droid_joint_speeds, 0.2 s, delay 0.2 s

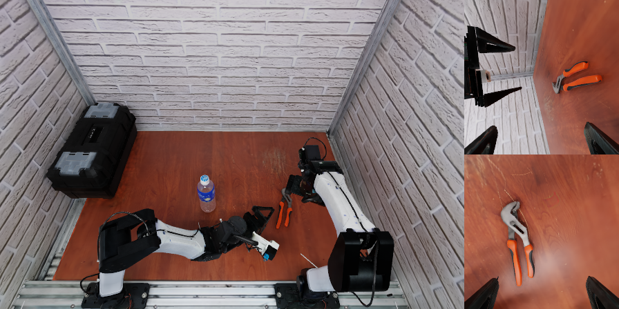R joints 2 81 66 -61 9 23, 294 -324 141, 24 -14 -96, -39 -92 4, 91. L joints -70 112 55 40 -15 84, 214 -181 121, 55 -79 -29, -19 22 -96, 91. Camera -131 -51 893, 63 -1 -78, 0 -100 2

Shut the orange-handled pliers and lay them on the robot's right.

[-0.01, 0.00, 0.00, -0.01, -0.02, -0.01, 0.00, 0.00, 0.00, 0.00, 0.00, 0.00, 0.00, 0.00]
